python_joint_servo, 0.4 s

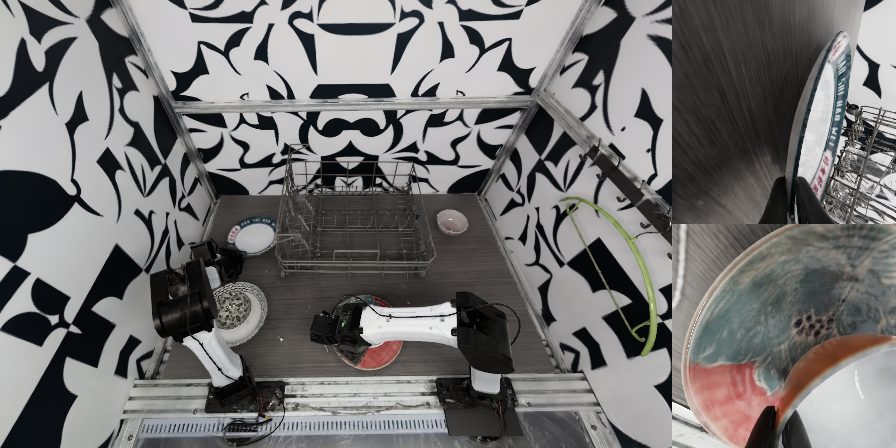R joints 76 109 78 -64 14 23, 119 0 56, 20 -15 -97, 78 -58 25, 4. L joints 24 106 47 18 30 -68, 428 388 38, 76 -24 -60, 59 -11 80, 5. Camera -120 67 885, 63 -1 -78, -2 -100 0
right.servo_j([1.334, 1.907, 1.359, -1.120, 0.239, 0.395])
right.gripper.move(0.004)
left.servo_j([0.422, 1.851, 0.812, 0.311, 0.528, -1.192])
left.gripper.move(0.005)

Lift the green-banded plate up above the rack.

right.servo_j([1.330, 1.903, 1.347, -1.097, 0.230, 0.393])
right.gripper.move(0.000)
left.servo_j([0.427, 1.797, 0.827, 0.335, 0.551, -1.184])
left.gripper.move(0.000)
